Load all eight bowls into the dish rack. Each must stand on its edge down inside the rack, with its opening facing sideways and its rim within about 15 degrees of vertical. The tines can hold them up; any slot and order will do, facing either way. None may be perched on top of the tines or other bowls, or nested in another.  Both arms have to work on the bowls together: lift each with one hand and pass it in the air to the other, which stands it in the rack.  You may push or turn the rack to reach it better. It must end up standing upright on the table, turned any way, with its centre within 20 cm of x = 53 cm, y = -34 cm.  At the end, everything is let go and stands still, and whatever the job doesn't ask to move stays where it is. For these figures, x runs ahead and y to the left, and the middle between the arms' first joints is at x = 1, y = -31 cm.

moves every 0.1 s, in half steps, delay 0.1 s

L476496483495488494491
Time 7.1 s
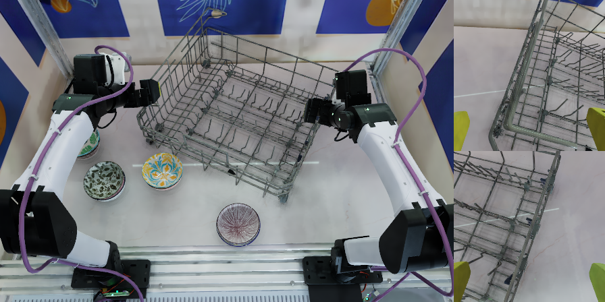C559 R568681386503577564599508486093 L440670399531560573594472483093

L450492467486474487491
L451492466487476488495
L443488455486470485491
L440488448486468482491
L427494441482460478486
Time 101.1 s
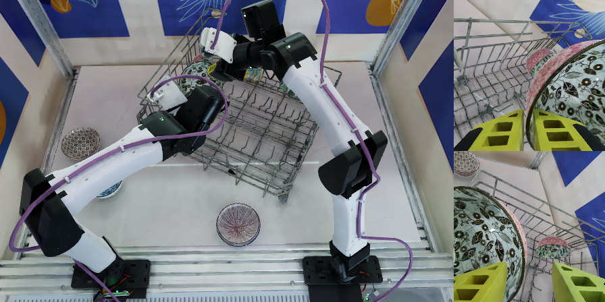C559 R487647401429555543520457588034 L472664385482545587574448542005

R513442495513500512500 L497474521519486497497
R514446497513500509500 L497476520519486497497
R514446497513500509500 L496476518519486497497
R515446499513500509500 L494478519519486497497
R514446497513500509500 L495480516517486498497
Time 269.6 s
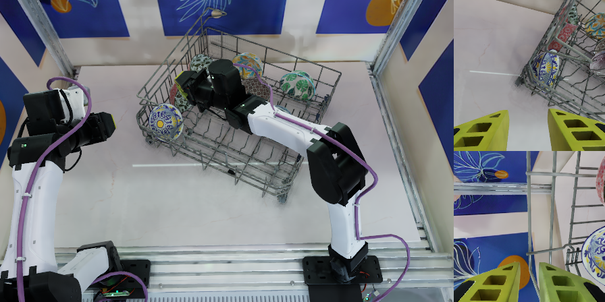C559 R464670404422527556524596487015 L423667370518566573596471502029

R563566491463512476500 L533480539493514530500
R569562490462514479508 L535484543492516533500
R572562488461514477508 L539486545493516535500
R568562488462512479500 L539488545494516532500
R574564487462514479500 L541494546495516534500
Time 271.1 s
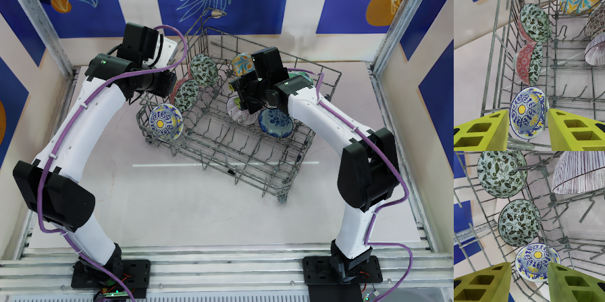C559 R503683405446566552536574443027 L457663400512576564592516464029

R511536472478502496500 L542538539495518534500
R507532474480500497500 L527532527496514527500
R506532477482502496500 L520532521495512525500
R507530478482502496500 L514530518496510522500
R506528481484502495500 L517528520496510522500
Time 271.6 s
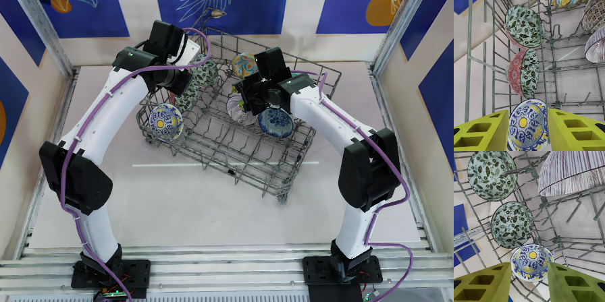C559 R505684404447569549536571439027 L465667406509577563585527455029

R503522485489500496500 L519532515495510521500
R502516490492500497500 L515532512495508521500
R500512496 L512528510496508518500
R499508498 L509526509496506518500
R498506501 L509526509495506516500
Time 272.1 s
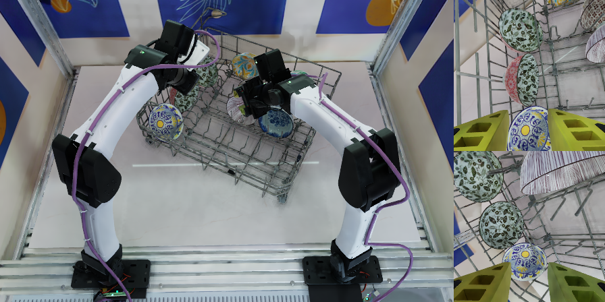C559 R506687402449573545537566435027 L469670409507578562581532450029

R497504504 L510526511495506516500
R497504504 L508526507495506516500
R499504503 L505524504496504513500
R499504503 L500520500496502513500
R499504503 L500518500496502511500
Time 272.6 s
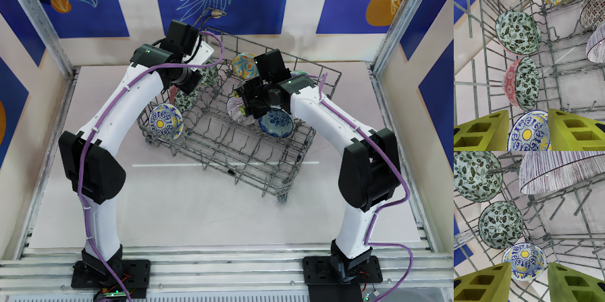C559 R506687402449573545537566435027 L470672411506578562578534448029

R497504504 L500518500496502511500
R497504504 L500518500496502511500
R499502503 L500518500496500509500
R499504503 L500514500496500506500
R499504503 L497506499
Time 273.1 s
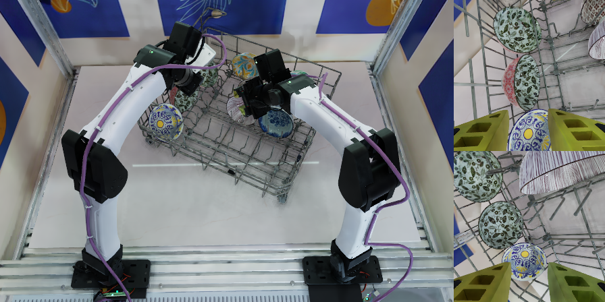C559 R506687402449573545537566435027 L470674411504579561577537447029

R499502503
R499502503 L499496498
L500496500
L500496500
L500496500
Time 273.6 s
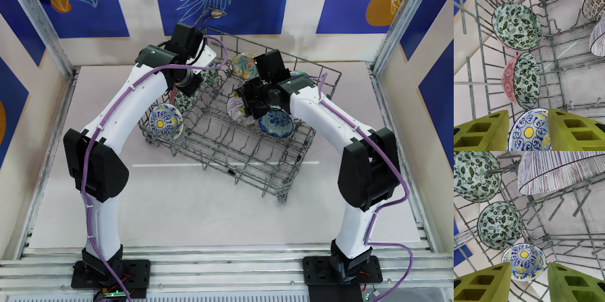C559 R506687402449573545537566434027 L470675411503580560576537447029

L500496500
L500496500
L500496500
L500496500
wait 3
R502478490509492491500 L501504515504496500500
R505458479517484480500 L500510531510490502500
R510448470523476470505 L501516547514486502496
R510438466529472465505 L504522561519484502500
R514436461532470461500 L508526568522482500500
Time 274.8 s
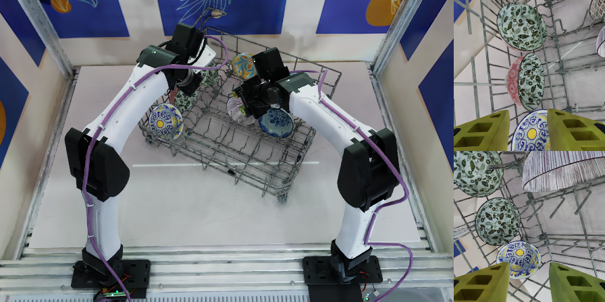C559 R505686400450575544546566440030 L469675413499579562577540450027

R519430461534472460500 L506524569524480499500
R521424462536472460500 L506522569524478499500
R522424464536472460500 L506524564522478500500
R524428463535470458500 L508526563522478500500
R525432465534470456500 L508518563524478499500
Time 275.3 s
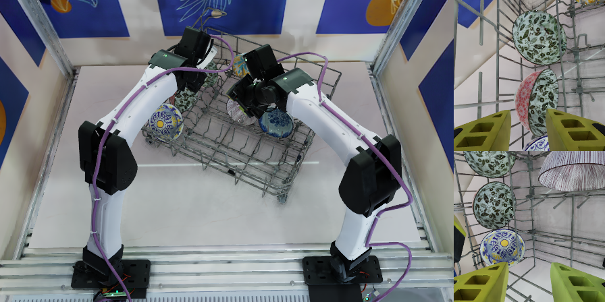C559 R504678395457577547569561462032 L469680423491572568580546461026

R527432464534470456505 L507510562526478498500
R527432464534472456505 L506506560526478498500
R528430463535472458500 L504510556526476498495
R528428463535472458500 L505514554526476498495
R528426463534472456500 L506516551524476499500
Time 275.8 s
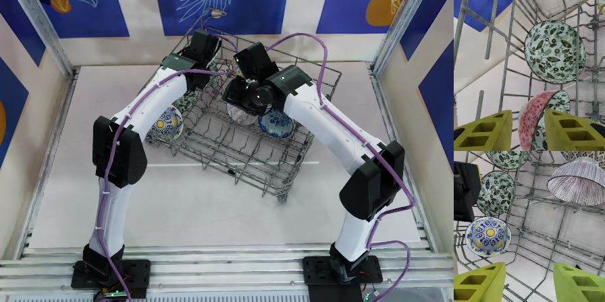C559 R504672390465579551587548487036 L470684431482565574582552475023

R529426465534472456500 L507516548524476499500
R529426465532472457500 L507514546524476499500
R533430463532472457500 L505516540524476499500
R534430465530474458500 L505516536524478499500
R532434466529478460500 L503516532521478498500
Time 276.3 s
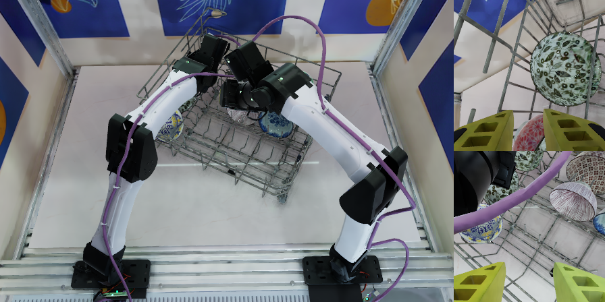C559 R503664385472577556596527511036 L471687438472557577583555489022

R532438470527482466500 L504514529520480499500
R534444474523486470500 L504512525519484497500
R536448477521490476500 L502516521517486498500
R535446480520492478500 L503518519514488497500
R532448479520492481500 L503526519513488498500
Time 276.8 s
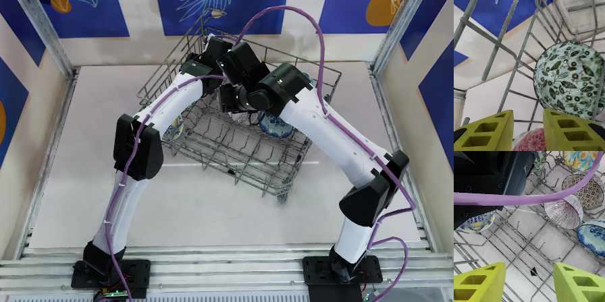C559 R503659382477576561596509525036 L471688441466551579583556499022

R529446478518492482500 L503532519511488499500
R528448481517494485500 L505524518511490499500
R530454485515498490500 L505514513510492497500
R529464487512500492500 L504506512510492497500
R529468487511502495500 L504504512509494495500
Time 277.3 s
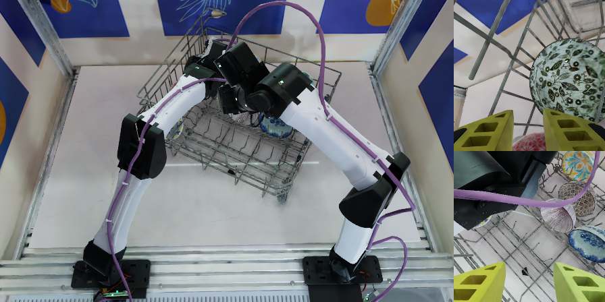C559 R503656380478575563595501531036 L471692443463549578582557503022

R528468488511502495500 L505508509509494495500
R528468488509502495500 L504514507505496497500
R524472490508502498500 L503516505504496498500
R517482494505502497500 L502516504
R508494498 L501510502
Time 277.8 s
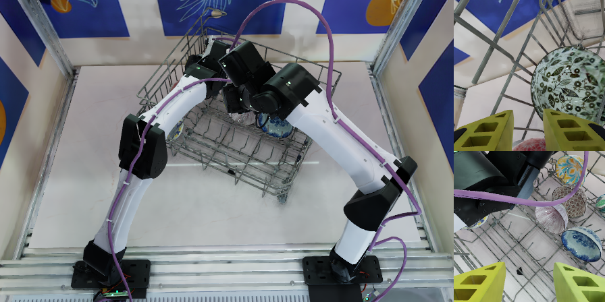C559 R506652379480572566595498531036 L471692444462547579583556506022

R500506500
R496508502 L500496500
R496506502 L500496500
R496506502 L500496500
R496506502
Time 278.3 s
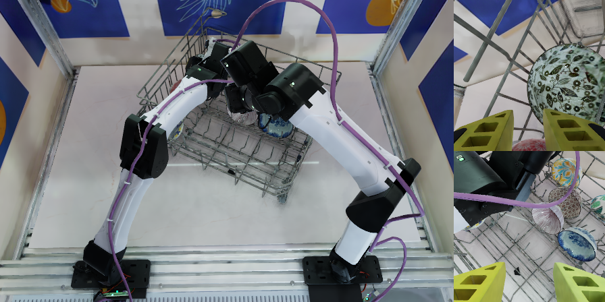C559 R507651378481572567595497530036 L471693444461547579583556507022

R496506502
R496506502
R496506502
R496506502
R496506502
R496506502 L493508513501500497500
R496506502 L489518523
R496506502 L489522526502500495500
R496506502 L489528530
R496504502 L481528530
R496504502 L482522531
L485518528
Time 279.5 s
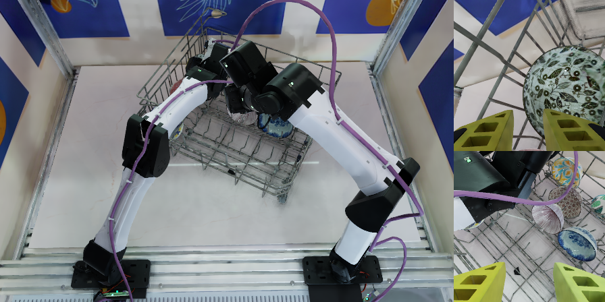C559 R507651378481572567595497530036 L470696447461547579583555509022

L490516525
L492518524
L492520524
L489520523
L491518518
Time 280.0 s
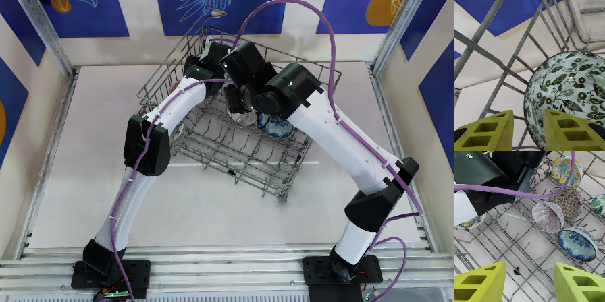C559 R507652379481572566595497530036 L469697450461546580584554510022

L494514514
L496510511
L496510511
L496512511
L496510509
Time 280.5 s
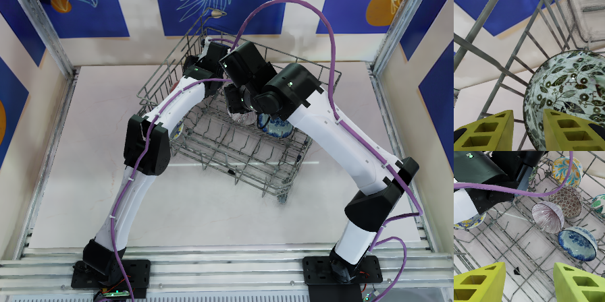C559 R507652379481572566595497530036 L468698451461547580584554509022

L496508506
L499504503
hold
hold
hold
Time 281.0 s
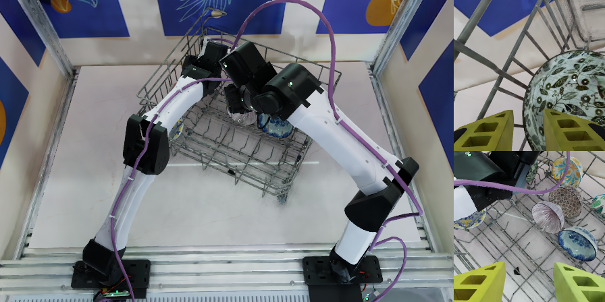C559 R507652379481572566595497530036 L467699452463547580584553508022

hold
L496506502498498501500
L494510505
L492512506499496503500
L488512504
L485508505
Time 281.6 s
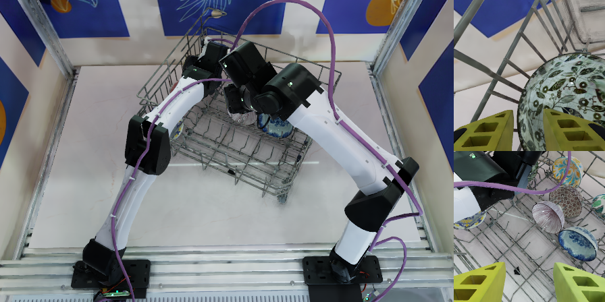C559 R507652378481572566595497531036 L468701453463547580584553508022

L484506504
L485506501
L486506498496498502495
L489502496496498502495
L489500496496498502493
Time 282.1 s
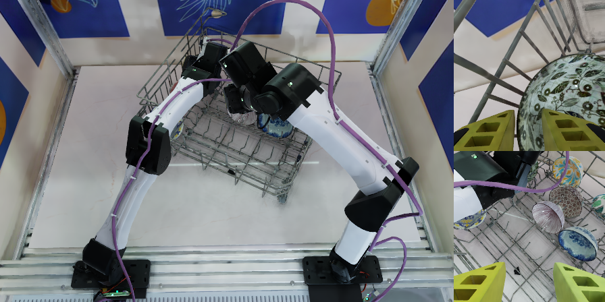C559 R507652378481572566595497531036 L467701455462547580584553509018

L489500496
L491500496496500502495
L493500495
L495500494496500502494
L495500496496500502494
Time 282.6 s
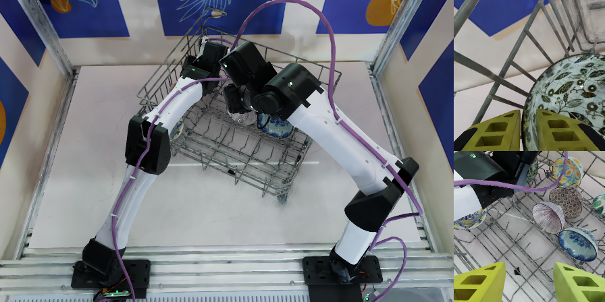C559 R507652379481572566595497531036 L466701455462546580584553509009

L499500494496500502495
L499500494498500501495
L499500494498500501495
L499500494498500501504
L498500496
L498500496
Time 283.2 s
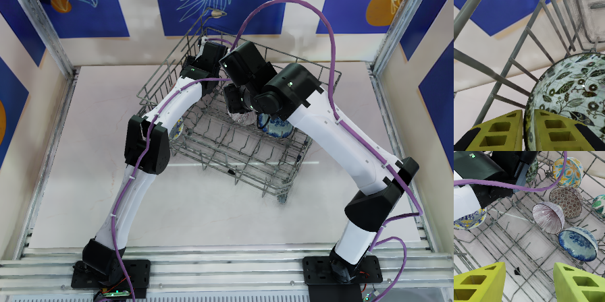C559 R507652379481572566595497531036 L465701455462546580584553509007

L498500496
L498500496
L498502496
L498502496
hold
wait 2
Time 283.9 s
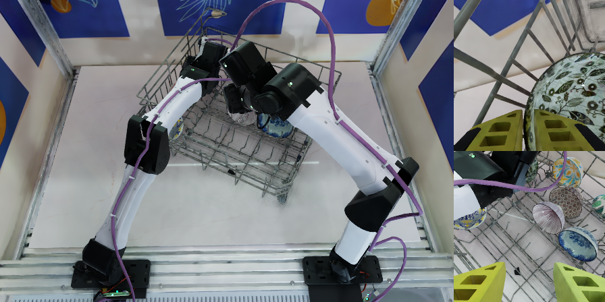C559 R507652379481572566595497531036 L465701455462547580584553509007

L504494495503502501490
L509488495507504501494
L513484495508508503495
L518480500510512506495
L522476500513510516496
L526472503514508524496
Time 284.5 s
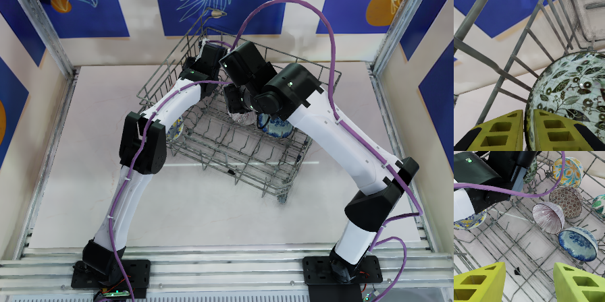C559 R507652379481572566595497531036 L466700453464545582583555507006

L528468502516506532496
L531466500517506538496
L530464501516506541496
L528464502517506543496
L527462500515504542496
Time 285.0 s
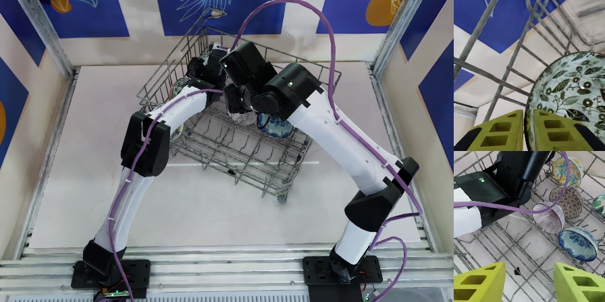C559 R507652379481572566595497531036 L470698452460532586571570507006

L525460501514504540496
L519466502510502529496
L513472503511500517496
L507476505513498507496
L507478505514496502496
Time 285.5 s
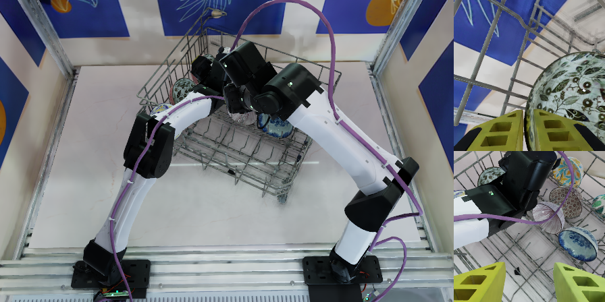C559 R507652379481572566595497531036 L473695452458523588556583505006

L507478505513496500496
L507480505514496497496
L508480507515498495496
L508480507514498493496
L506480508513500491496
